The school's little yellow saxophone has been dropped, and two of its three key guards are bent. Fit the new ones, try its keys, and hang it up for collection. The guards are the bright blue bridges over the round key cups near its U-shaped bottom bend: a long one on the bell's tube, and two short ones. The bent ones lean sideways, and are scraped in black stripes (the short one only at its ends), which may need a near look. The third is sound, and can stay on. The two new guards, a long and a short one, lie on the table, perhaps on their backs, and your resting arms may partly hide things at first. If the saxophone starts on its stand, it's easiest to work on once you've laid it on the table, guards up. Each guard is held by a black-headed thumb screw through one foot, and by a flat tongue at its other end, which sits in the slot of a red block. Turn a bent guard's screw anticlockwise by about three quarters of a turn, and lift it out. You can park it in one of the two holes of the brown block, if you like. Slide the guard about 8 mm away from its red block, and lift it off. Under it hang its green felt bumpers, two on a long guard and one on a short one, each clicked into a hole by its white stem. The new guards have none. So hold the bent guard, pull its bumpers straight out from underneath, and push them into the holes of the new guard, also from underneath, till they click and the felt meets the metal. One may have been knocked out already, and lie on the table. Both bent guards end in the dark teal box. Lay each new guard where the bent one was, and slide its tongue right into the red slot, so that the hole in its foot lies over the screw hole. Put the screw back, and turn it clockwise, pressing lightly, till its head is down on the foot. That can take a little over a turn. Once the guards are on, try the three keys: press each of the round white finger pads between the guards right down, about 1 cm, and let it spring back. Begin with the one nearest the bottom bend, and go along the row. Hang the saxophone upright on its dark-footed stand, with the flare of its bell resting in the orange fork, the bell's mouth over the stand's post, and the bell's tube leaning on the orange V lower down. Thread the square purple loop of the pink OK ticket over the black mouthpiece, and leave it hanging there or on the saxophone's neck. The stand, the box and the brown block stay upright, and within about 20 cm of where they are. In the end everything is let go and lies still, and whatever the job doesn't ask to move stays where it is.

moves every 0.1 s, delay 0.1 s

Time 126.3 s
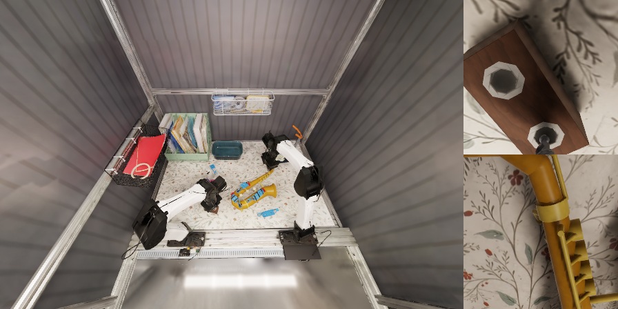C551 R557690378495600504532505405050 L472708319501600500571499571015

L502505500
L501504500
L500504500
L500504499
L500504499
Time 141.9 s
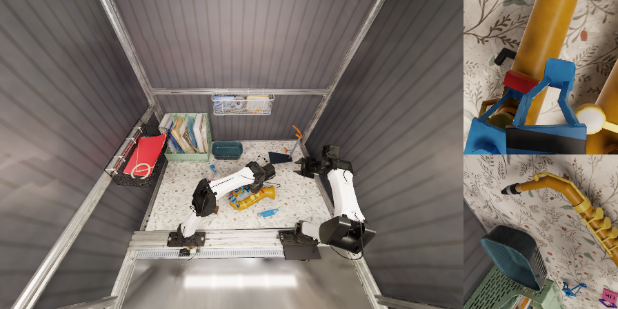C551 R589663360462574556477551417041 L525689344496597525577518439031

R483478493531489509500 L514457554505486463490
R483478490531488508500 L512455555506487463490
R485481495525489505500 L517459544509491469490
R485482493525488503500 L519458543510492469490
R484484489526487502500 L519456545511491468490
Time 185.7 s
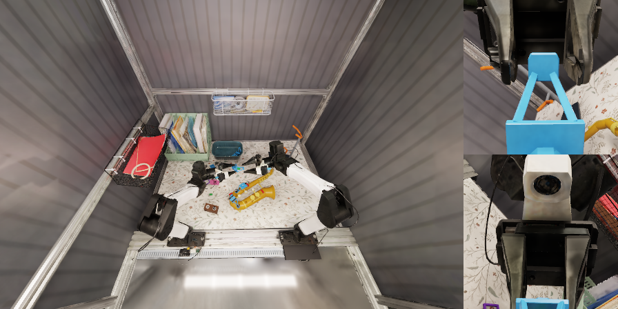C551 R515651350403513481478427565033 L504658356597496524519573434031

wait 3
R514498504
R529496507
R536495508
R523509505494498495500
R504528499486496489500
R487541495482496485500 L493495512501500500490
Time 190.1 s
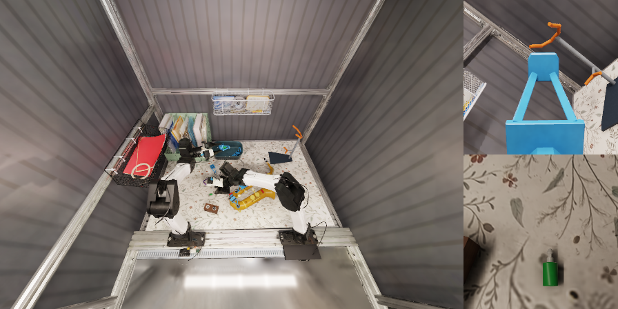C551 R474703344432573496494500600033 L485645383597496524518578441031

R496508505
R497507504
R498504503
R498500502
R499499501
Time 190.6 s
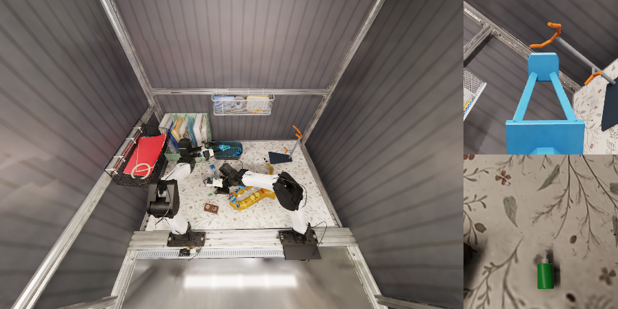C551 R473705345432573497495500600033 L485645383597496524518578441031

hold
hold
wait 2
R494509500
R487518501
R483525501
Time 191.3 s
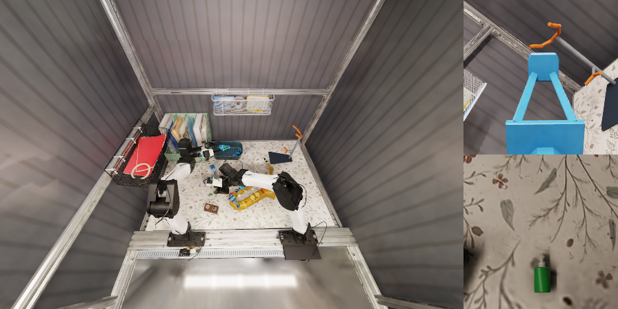C551 R472706345432573497495499600033 L485645383597496524518579441031

R483525499
R486518500
R488511501
R491508502
R493508501
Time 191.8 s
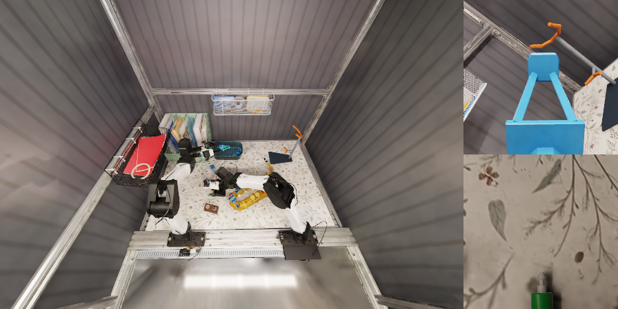C551 R467715345433574496495500600033 L485645383597496524518579441031

R495506500
R497507500
R497507499
R497508499
R498510499
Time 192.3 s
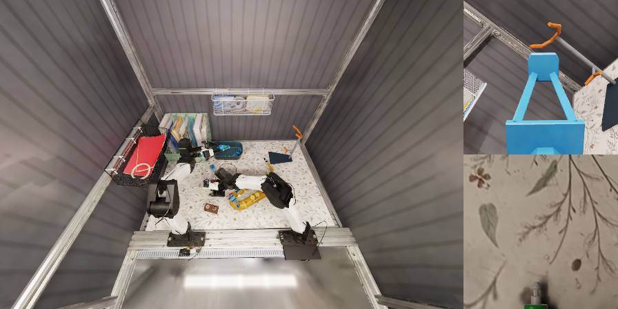C551 R465718346432573497495500600033 L485645383597496524518579441031

R499509498
R499506498
R500504498
R500504497
R500504497
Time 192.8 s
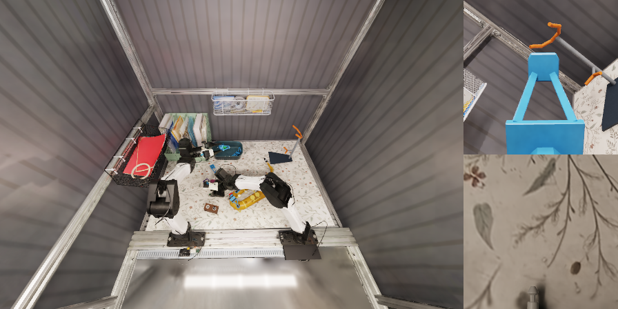C551 R465719346432573497495499600033 L485645383597496524518579441031

R501504497
R501504497
R502504498
R502503499
R502503499
R502503499
R502503499
R502503499
R502502499
hold
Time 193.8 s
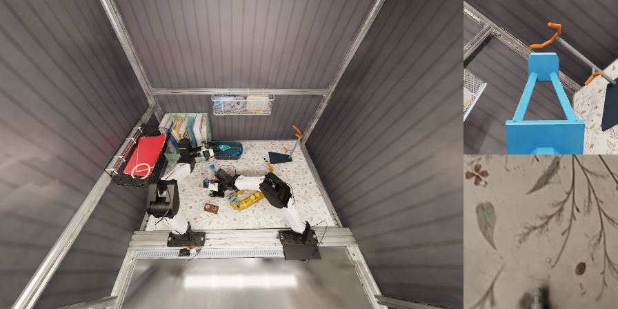C551 R465720345432573497495499600033 L485645383597496524518579441031

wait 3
R499501500
R499503500
R499505500
R499507500
R499507500
R499507500
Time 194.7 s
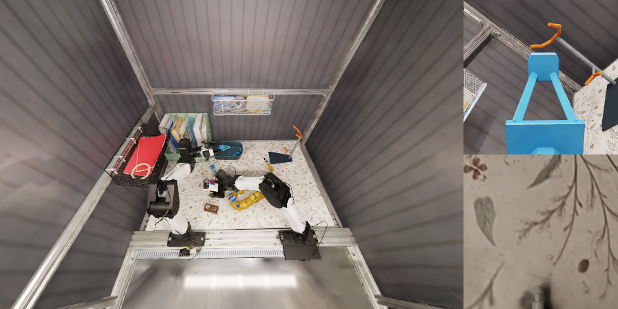C551 R465722345432573497495500600033 L485645383597496524518579441031

R499504500
R499502500
hold
hold
R500502500
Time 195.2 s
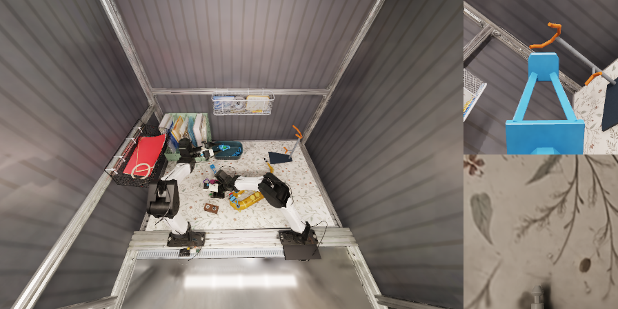C551 R465723345432573497495500600033 L485645383597496524518579441031

R500503500
R500504500
R500505499
R501506499
R502508499
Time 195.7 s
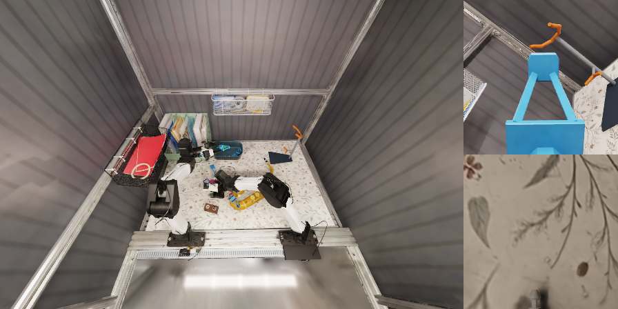C551 R464723346431572497495499600033 L485645383597496524518579441031

R502507499
R503508498
R500500500500500500500
hold
hold
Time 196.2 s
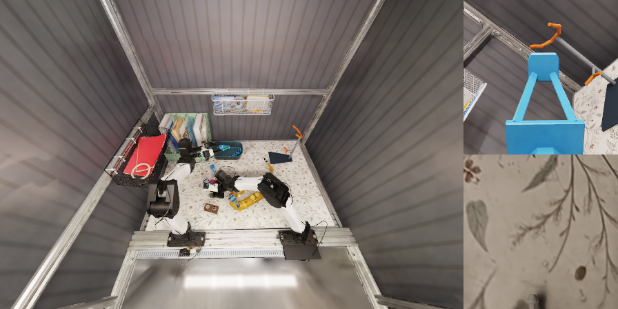C551 R464723346431572498495498600033 L485645383597496524518579441031

hold
R501500499
R502500498499500498500
R503500498
R504499497499500497500
R504499497499500497500
R504500497499500497500
R504500497499500497500
R504500497499500497500
R504500497499500497500
R504500497499500497500
R504500497
R503499498
R502499498
R501499499
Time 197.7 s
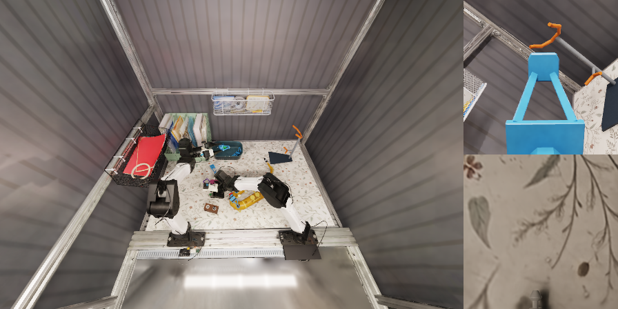C551 R464723345432573498495499600033 L485645383597496524518579441031

hold
hold
hold
hold
R500499500500500501467
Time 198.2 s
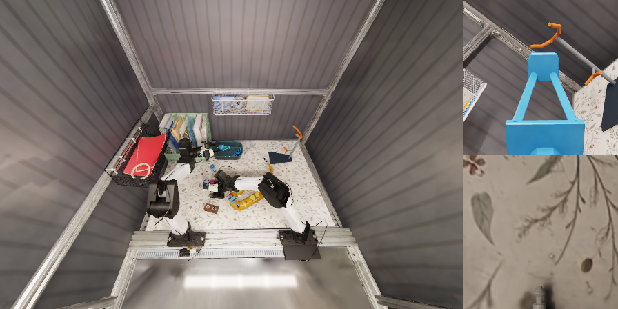C551 R465723345433574497495500600033 L485645383597496524518579441031

R500499500500500501467
R500499503501500501487
R500499504501500501488
R500499504501500501488
R500499504501500501488
R499499503
R499499502
R499499501
hold
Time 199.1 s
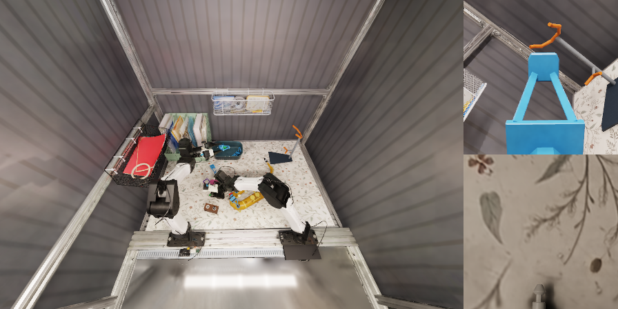C551 R465723344433574496494500600013 L485645383597496524518579441031

hold
hold
hold
hold
hold
R500491502
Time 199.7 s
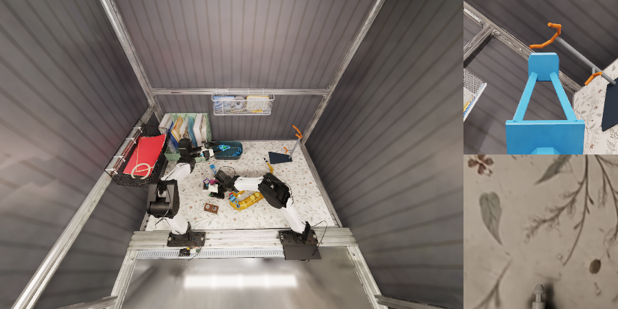C551 R465723344433574496494500600013 L485645383597496524518579441031

R501484503500501500490
R504470503
R507455503
R514446505500498502490
R521443507500495503490
R522450506499493502490
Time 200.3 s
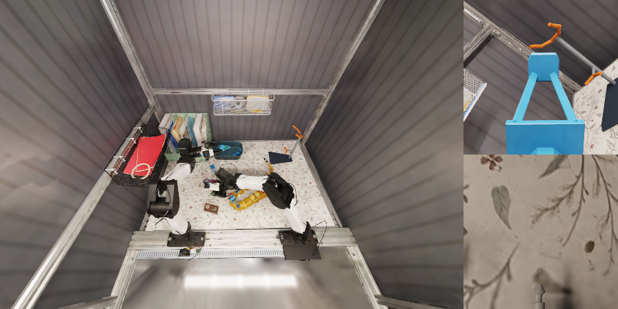C551 R469716344435576496494501600013 L485645383597496524518579441031

R529459501496491502490
R532465495495488502490
R536466491494486503490
R527472490495488503490
R527473486494488504490
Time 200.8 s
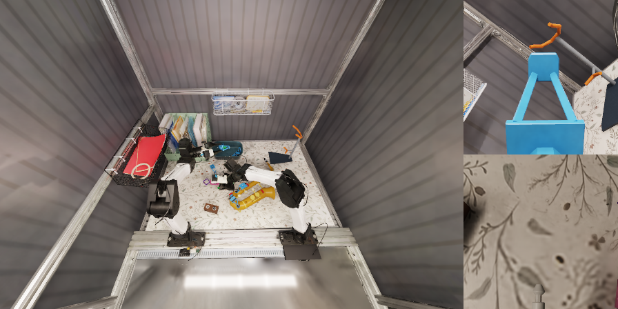C551 R482704349435576490487503599013 L485645383597496524518579441031

R530473483493487505490
R535469481492486506490
R526471484493489506490
R526469484493490508490
R527468480492490509490
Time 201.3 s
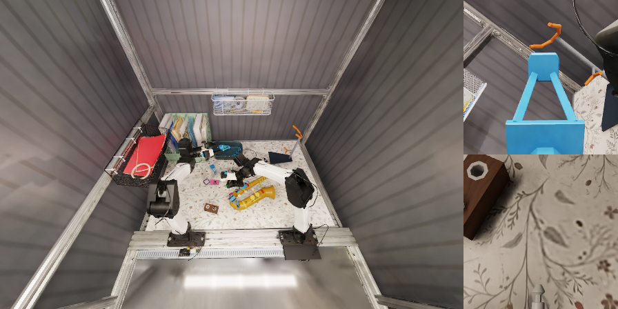C551 R494697347435573479477507597013 L485645383597496524518579441031

R532464477491489510490
R524468481493491509490
R524466481493492511490
R525465478492492512490
R529461475491492513490
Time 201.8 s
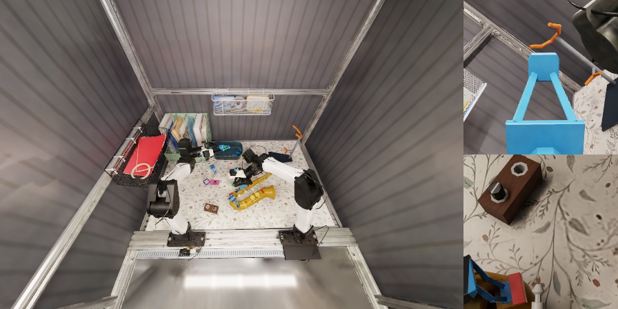C551 R504688344431566471469509595012 L485645383597496524518579441031

R521465480493494512490
R521463479493495513490 L495501488495500500490
R522462477493495514490 L490501477490500500490
R526457475492496516490 L485501467486500500490
R519463480493497514490 L489499475489501500490
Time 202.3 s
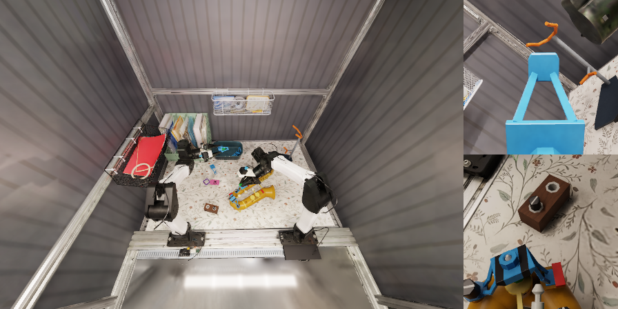C551 R514678340425557466464508593012 L482645379597497525518576437031

R510473483494497510490 L500505472491502501490
R502483486494497507490 L510513469492502503490
R499488488494497505490 L515517463492502504490
R499489490494498504490 L520516463498501507490
R499489491494499504490 L525518465503501509490
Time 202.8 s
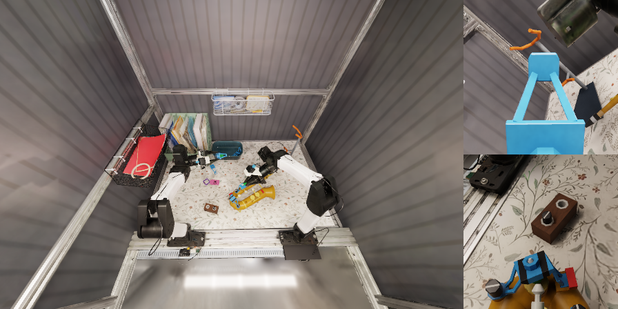C551 R518673338421550464462507592012 L482645366597501525516571432031

R499491494495499503490 L525523469504501511490
R499493496497499502490 L524528471506501513490
R499495498 L522530471508502514490
R499496501 L518529474508502513490
R499497502 L515529473508503514490
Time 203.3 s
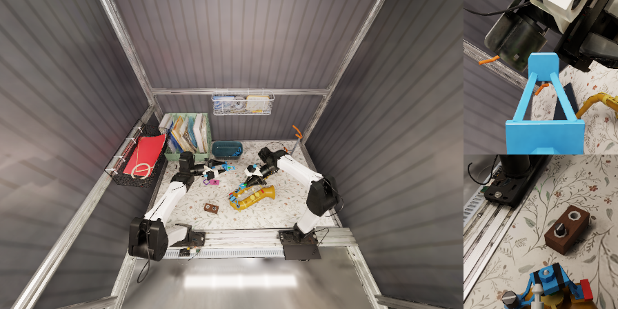C551 R518671335421546460461511591012 L491650351597511522505578438031

R499499502 L513528474508503514490
R499501502 L511527475508503513490
R499501501 L508522482506502510490
R499501501 L505520486505502509490
R499502501 L504517488504503508490
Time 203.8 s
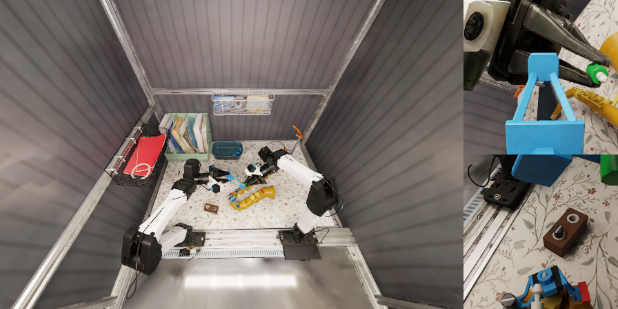C551 R518670336420546461460510591012 L496657341596522520492584447031

R500502501 L504516487504504508490
R500502501 L504515487503504507490
R500502501 L504514488502504506490
R500502501 L504513489502503505490
R500502501 L504512489502503505490
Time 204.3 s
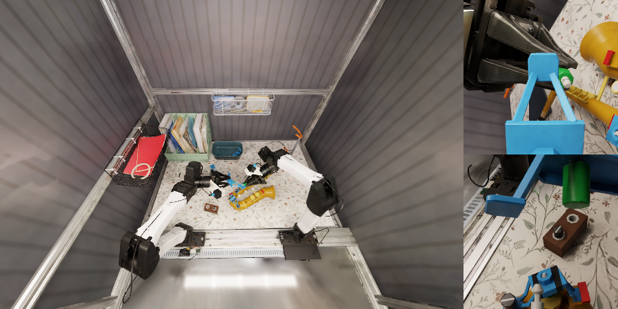C551 R518670336420546461460510591012 L496661337594528519485586452031

R500502501 L504511489502503505490
R500502501 L503509491502503504490
R500502501 L502508494501503503490
L502507496500502502490
L503506496
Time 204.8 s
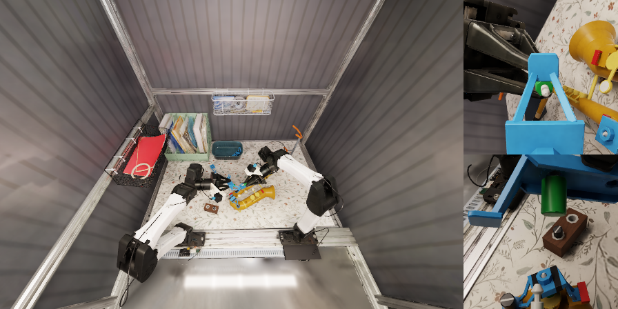C551 R518670336420546461460510591012 L497662335593531519481587455031

L503505497
L503504497
L502503498
L501503499
L501503499
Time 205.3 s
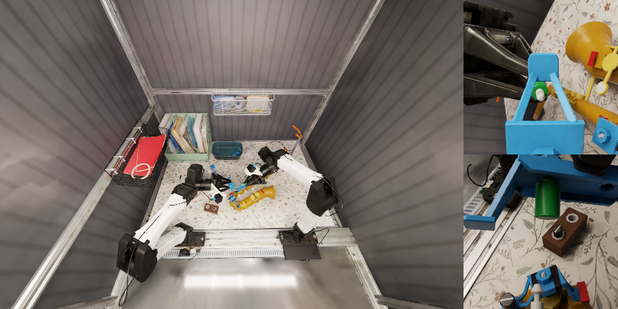C551 R518670336420546461460510591012 L497663334593531518479587455031

L501502500
L501502500
hold
hold
hold
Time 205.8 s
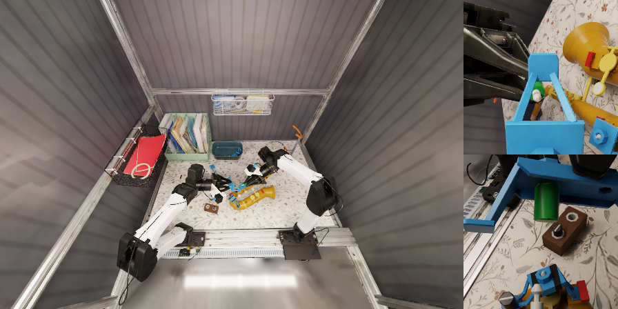C551 R518670336420546461460510591012 L497664334593532517479587455031

hold
R490501504500501501490
R481503509
R474504513500502501490
R474503515500503502490
R480501513499504502490
R483498509499503501490
